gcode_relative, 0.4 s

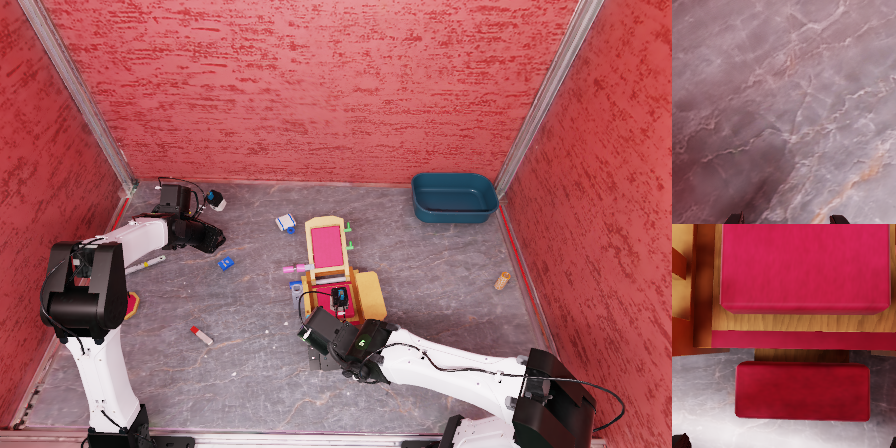R 195 -80 90, 46 11 -88, 18 -98 -3, 87. L 499 252 47, 52 -26 -81, -45 -89 0, 36. Camera -117 -55 872, 63 -1 -78, 1 -100 2

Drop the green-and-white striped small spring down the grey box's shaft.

T1 G91 G1 X0.3 Y-0.3 Z-1.1 A-0.2 B0.0 C-0.2 S88.7
T2 G91 G1 X0.6 Y44.9 Z-9.5 A-1.8 B-2.9 C5.5 S35.4
